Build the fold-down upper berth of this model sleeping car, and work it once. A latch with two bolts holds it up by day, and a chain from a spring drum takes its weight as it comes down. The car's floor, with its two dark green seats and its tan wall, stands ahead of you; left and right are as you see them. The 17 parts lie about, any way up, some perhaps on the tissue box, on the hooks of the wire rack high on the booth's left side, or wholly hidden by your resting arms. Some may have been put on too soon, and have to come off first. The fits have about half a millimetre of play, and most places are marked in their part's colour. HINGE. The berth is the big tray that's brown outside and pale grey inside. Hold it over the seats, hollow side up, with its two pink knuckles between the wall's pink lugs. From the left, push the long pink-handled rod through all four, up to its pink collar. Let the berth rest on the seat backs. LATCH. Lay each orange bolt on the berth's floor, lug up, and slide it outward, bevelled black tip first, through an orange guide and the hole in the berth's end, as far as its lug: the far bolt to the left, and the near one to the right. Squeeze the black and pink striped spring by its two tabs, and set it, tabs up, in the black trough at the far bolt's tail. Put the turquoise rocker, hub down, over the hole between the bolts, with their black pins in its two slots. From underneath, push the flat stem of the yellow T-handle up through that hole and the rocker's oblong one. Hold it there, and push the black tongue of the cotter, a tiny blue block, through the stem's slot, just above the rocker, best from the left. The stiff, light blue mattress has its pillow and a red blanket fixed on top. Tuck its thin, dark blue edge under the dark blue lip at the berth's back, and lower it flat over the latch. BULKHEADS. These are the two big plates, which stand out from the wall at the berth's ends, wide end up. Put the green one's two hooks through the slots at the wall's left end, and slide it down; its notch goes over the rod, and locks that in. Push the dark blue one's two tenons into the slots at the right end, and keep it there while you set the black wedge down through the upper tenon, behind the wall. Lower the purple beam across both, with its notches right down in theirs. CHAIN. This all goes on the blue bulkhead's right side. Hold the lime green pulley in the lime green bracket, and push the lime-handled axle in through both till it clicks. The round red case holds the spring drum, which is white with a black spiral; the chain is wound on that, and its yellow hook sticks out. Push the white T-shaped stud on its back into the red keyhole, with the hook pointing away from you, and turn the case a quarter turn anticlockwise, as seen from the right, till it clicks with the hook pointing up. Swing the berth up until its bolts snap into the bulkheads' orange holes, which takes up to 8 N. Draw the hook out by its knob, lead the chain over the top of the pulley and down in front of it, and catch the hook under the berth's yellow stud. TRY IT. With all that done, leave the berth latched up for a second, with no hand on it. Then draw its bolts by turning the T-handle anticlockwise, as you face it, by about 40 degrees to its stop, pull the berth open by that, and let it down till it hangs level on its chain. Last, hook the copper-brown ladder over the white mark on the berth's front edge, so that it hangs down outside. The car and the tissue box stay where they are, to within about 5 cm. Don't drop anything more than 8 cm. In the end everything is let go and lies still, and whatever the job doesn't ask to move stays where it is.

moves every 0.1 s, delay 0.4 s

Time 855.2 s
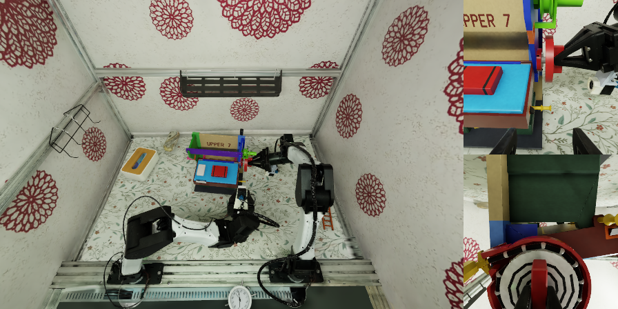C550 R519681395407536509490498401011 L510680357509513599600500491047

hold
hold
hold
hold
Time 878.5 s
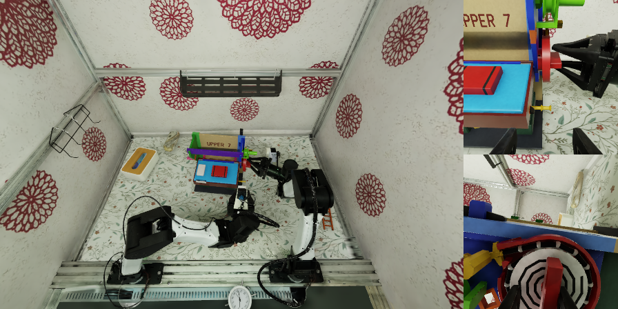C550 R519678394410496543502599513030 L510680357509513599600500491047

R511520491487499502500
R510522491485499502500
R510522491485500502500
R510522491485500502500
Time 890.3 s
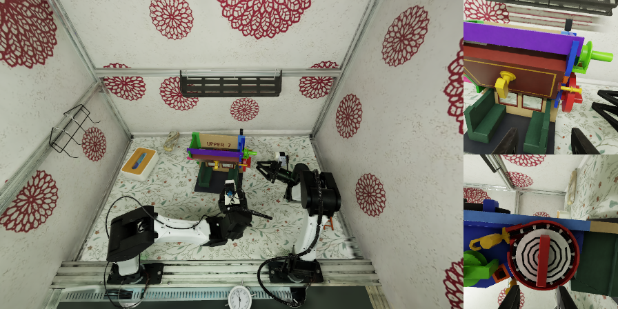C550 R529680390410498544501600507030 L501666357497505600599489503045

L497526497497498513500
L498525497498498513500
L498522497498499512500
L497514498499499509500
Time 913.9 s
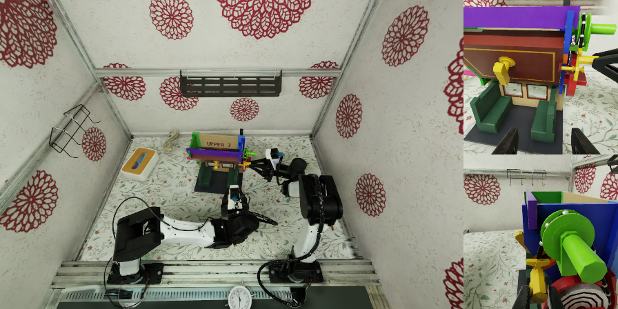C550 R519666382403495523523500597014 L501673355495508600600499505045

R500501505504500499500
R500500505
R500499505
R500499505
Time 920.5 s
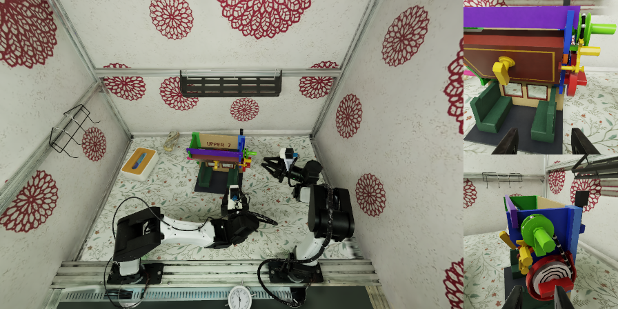C550 R533662381409495541541502591026 L501673355495508600600499505045

hold
hold
hold
L489498509499501503495
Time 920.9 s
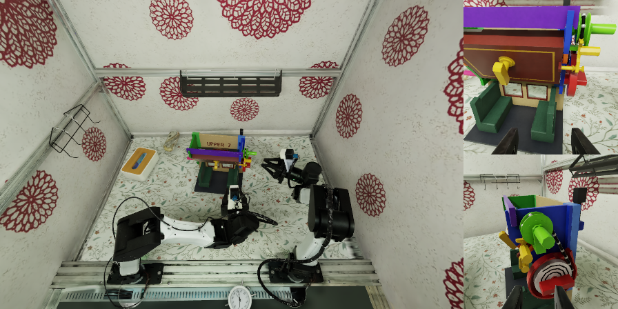C550 R533663381410495543543505590026 L501673355495508600600499505045

L478495519497502505495
L478494518497503505500
L476487523497503504500
L480486520497505503500
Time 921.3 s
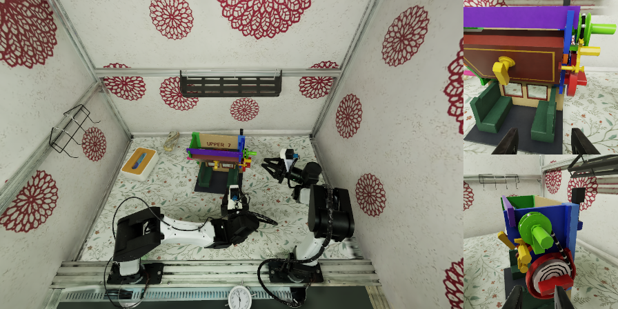C550 R533663381410495543543505590026 L501673355495508600600500505044

L480490519496506504500
L487492514497505503500
L491493511497505503500
L493495509498505503500
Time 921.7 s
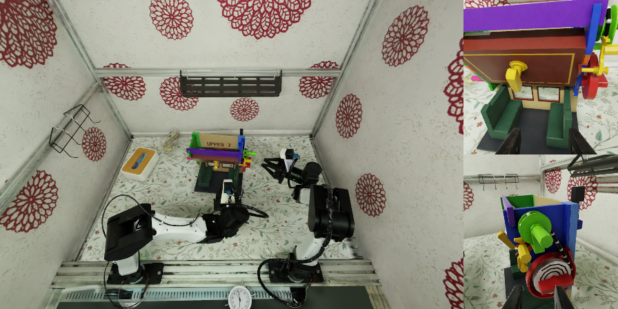C550 R533663382410495543543506590026 L494672361495511599600506504041

L490496510498504503500
L489495510498503503500
L492494509499503501500
L493494507499503501500
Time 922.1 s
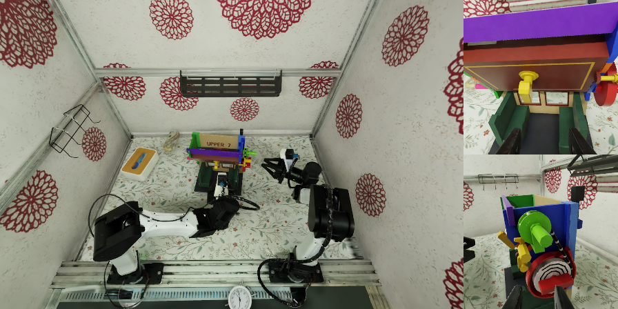C550 R533663382410495543543506590026 L489671365498514599600510501041

L493495506499503502500
L493494507499502501500
L494494506
L495495504
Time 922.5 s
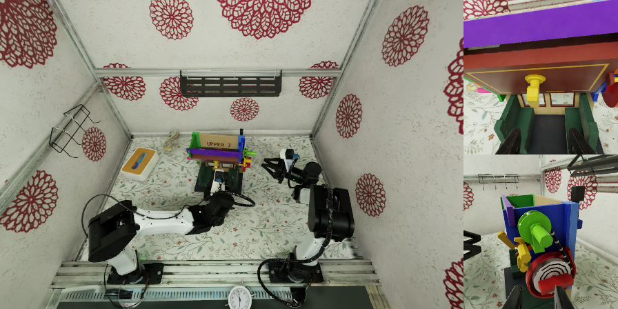C550 R533663382410495543543506590026 L485670368499516599599513499041

L497496502
L497497501
L497497501
L497497501
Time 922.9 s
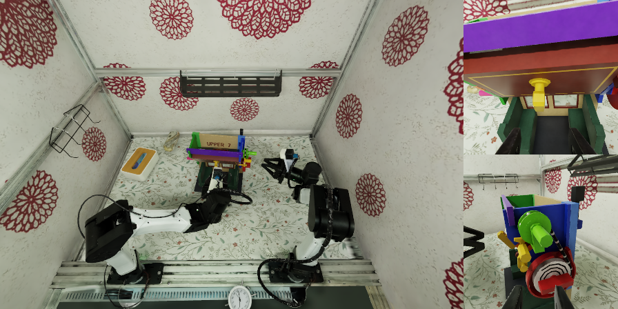C550 R533663382410495543543506590026 L484670370500517599599514498041

L498496501
L499497501
hold
hold
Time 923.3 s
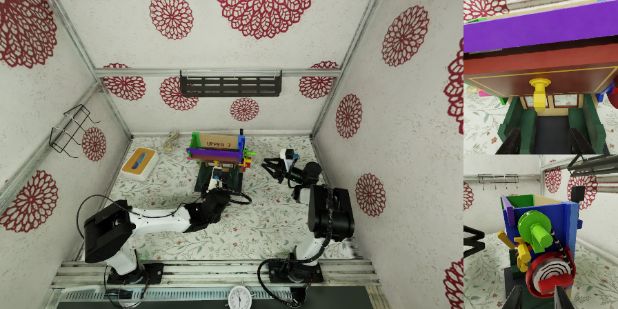C550 R533663382410495543543506590026 L483670370500517598599514497041

hold
L499502509
L498502516
L498502519
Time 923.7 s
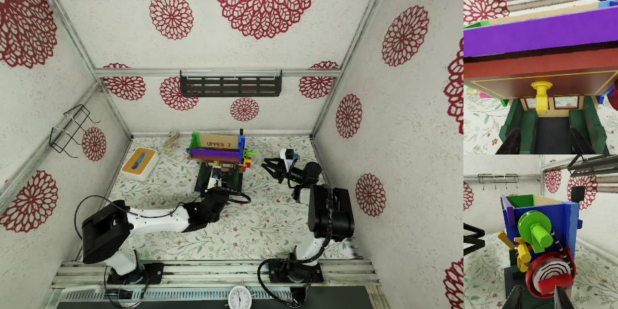C550 R533663382410495543543506590026 L483669370501517599599514497041

L502503518500501498500
L507504515
L508504514
L509502513
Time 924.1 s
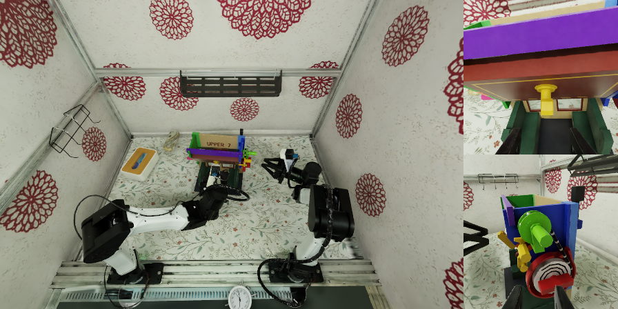C550 R533663382410495543543506590026 L481669373500518598599514498041

L509499513
L509498513502501498500
L509498513
L509499511
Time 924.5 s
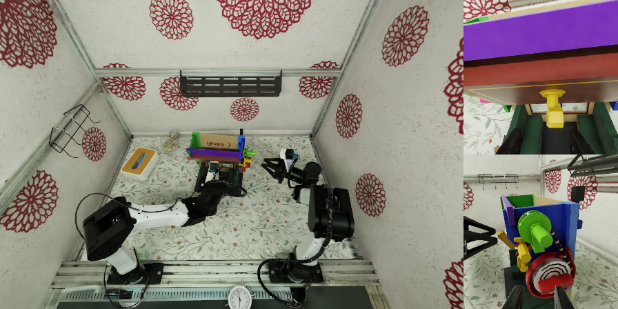C550 R533663382410495543543506590026 L480671377500519598599515497041

L509498508
L508498506501501497500
L508498505501500497500
L507498505
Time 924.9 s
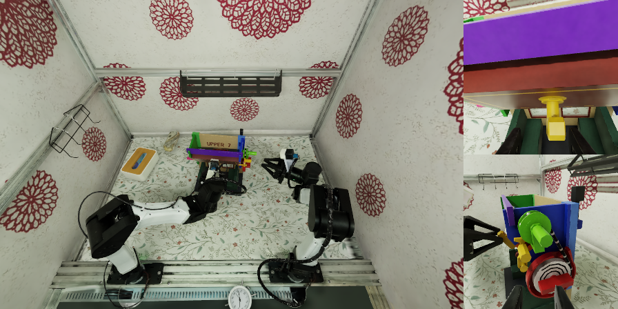C550 R533663382410495543543506590026 L480671379500519598599515497041

L507498505
L505499503
L503500502
hold
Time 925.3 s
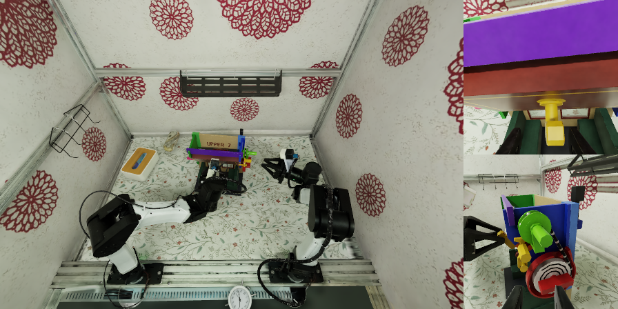C550 R533663382410495543543506590026 L481671380501519598599515496041

hold
hold
hold
hold
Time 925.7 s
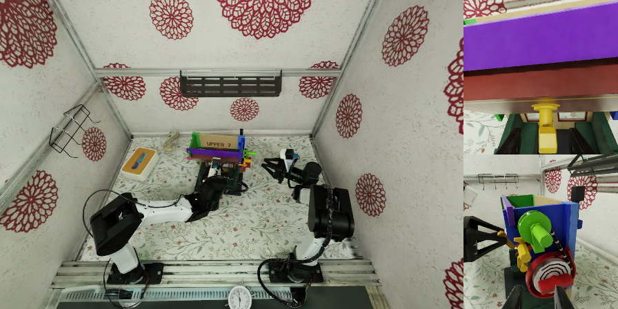C550 R533663382410495543543506590026 L482671381501518598599514496041

L500500500500500500495
L500500500500500500495
L499500499500500501494
L500500500500500501494
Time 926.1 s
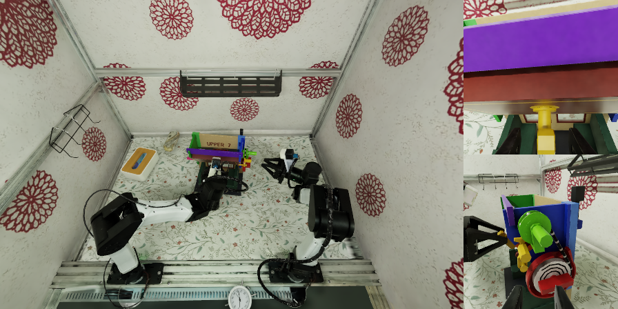C550 R533663382410495543543506590026 L482670381501518598599513496041

L500500500500500501494
L500500500500500501494
L500500500500500501494
L499500500500500500494
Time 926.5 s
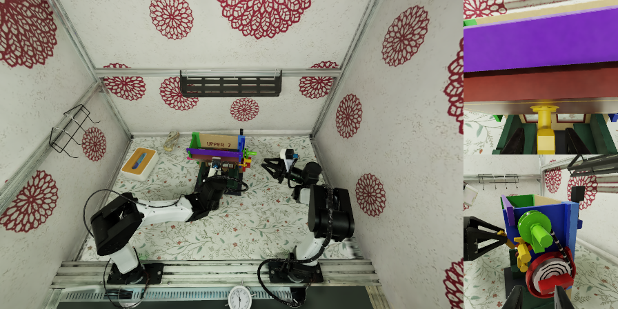C550 R533663382410495543543506590026 L482670381501518598599512497033

L500500500500500500494
L500500500500500500494
L500500500500500500494
L500500499500500500494
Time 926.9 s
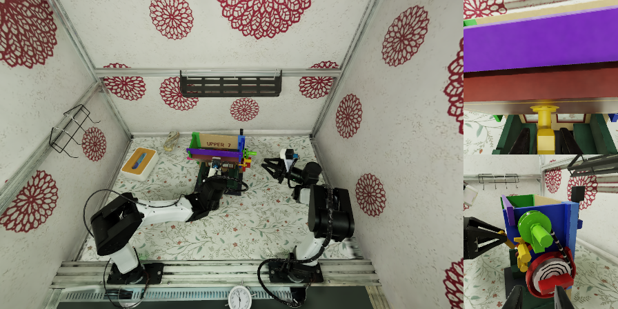C550 R533663382410495543543506590026 L482670381501518598599512497024

L499500500500500500494
L500500500500500500495
L500500500500500500495
L500500500500500500495
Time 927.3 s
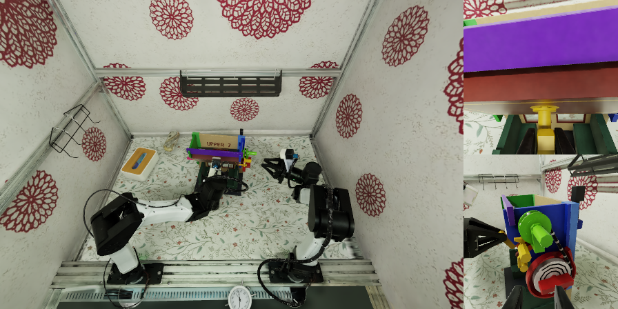C550 R533663382410495543543506590026 L482670381501518598599512497015

L500500500500500500495
L500500499500500500507
hold
hold
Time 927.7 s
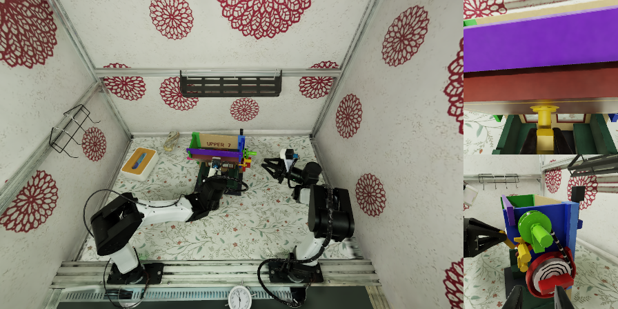C550 R533663381410495543543506590026 L482670381501518598599512497013

hold
L499500500500503496500
L498499500500505492500
L498499500499508488500
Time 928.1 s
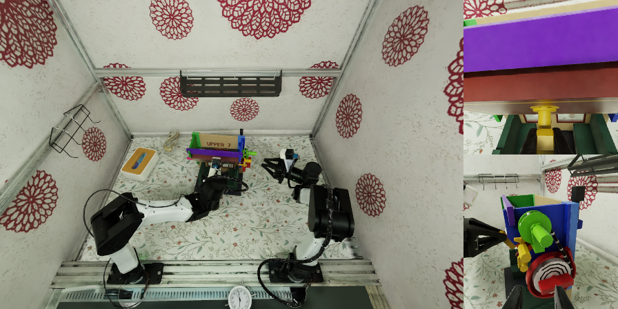C550 R533663381410495543543506590026 L482670381501518598599512496013

L497499500499509486500
L497499499498510485500
L498500499498510484500
L497500499497510484500
L498500498497511484500
L498501498497511484500
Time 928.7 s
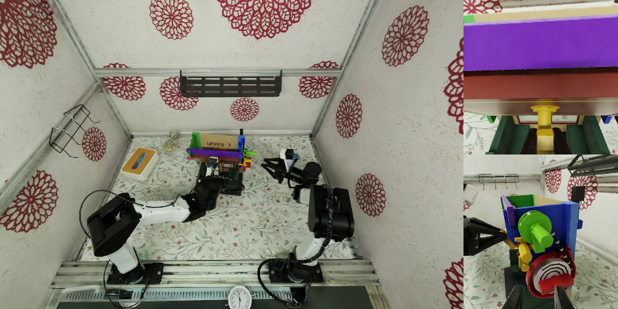C550 R533663381410495543543506590026 L482670382508517598600503491013

L498501498497511485500
L498501498496511485500
L498501498496511485500
L498502498495511485500
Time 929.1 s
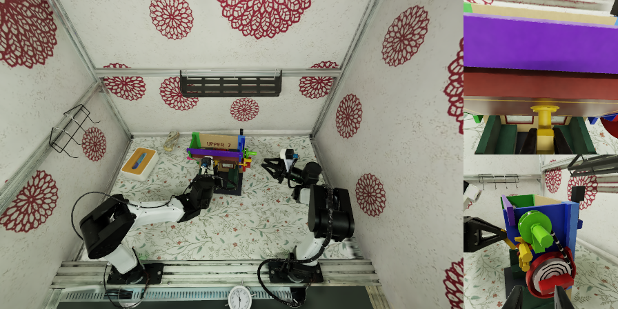C550 R533663381410495543543506590026 L481670382519517597598489483013

L498502498495511485500
L498502497495511486500
L498503497495510488500
L498503497495510489500
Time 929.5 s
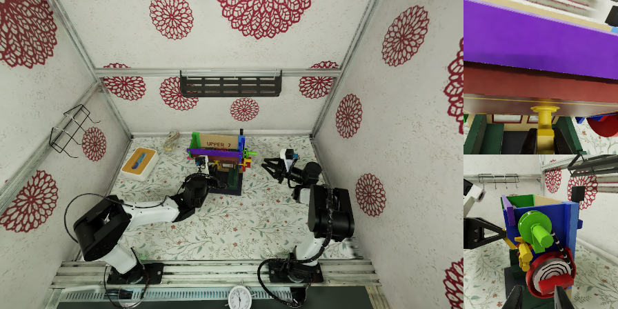C550 R533663381410495543543506590026 L481670382530517594593475475013

L498503497495510489500
L499504496496508492500
L499504496496506494500
L499504497497504496500
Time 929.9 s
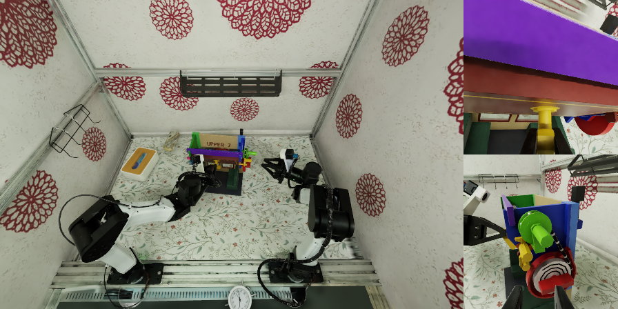C550 R533663381410495543543506590026 L480670383539515591587462469013

L499504497497503496500
L499504497497503497500
L499504497497503497500
L499503497497503497500
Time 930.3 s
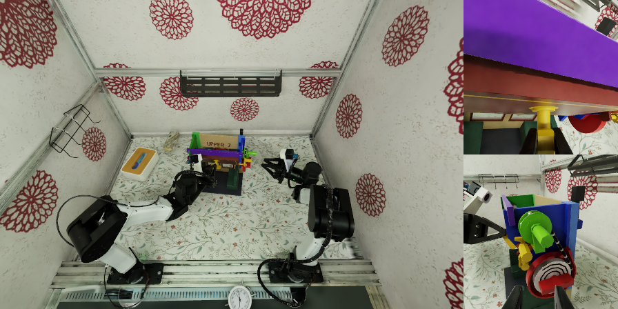C550 R533663381410495543543506590026 L480670383544515588583457465013

L499503497498502498500
L499503498
L499502498
L499502499
